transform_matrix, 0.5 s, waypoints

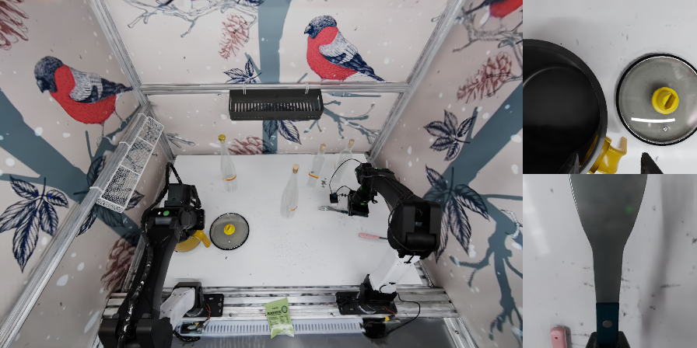R 326 -320 74, -2 7 -100, 98 -19 -3, 12. L 241 303 180, 44 0 -90, 2 -100 1, 44. Camera -125 70 879, 64 -1 -77, -1 -100 0
right matrix: 0.194 0.981 -0.019 0.326 0.979 -0.192 0.071 -0.320 0.066 -0.033 -0.997 0.074; gripper: 0.012
left matrix: 0.898 0.024 0.439 0.241 0.026 -1.000 0.003 0.303 0.439 0.008 -0.898 0.180; gripper: 0.044

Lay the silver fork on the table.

right matrix: 0.213 0.977 0.006 0.253 0.975 -0.213 0.061 -0.238 0.060 -0.007 -0.998 0.048; gripper: 0.000
left matrix: 0.904 0.087 0.418 0.235 0.078 -0.996 0.038 0.307 0.419 -0.001 -0.908 0.175; gripper: 0.045
